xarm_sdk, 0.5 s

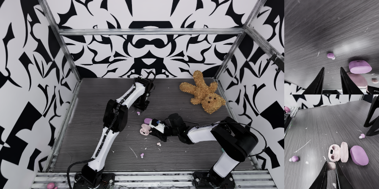R 248 3 54, 19 82 -54, 97 -24 -2, 19. L 402 79 57, -7 11 -99, -42 -90 -7, 40. Camera -115 73 879, 62 -1 -78, -1 -100 1
right.set_servo_cartesian([248.1, 2.6, 53.8, -177.5, -57.2, 73.8])
right.set_gripper_position(175)
left.set_servo_cartesian([401.5, 79.3, 56.9, -175.8, 6.3, -24.5])
left.set_gripper_position(360)

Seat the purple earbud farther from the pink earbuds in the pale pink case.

right.set_servo_cartesian([253.5, 9.1, 68.3, -179.0, -61.0, 75.4])
right.set_gripper_position(149)
left.set_gripper_position(359)
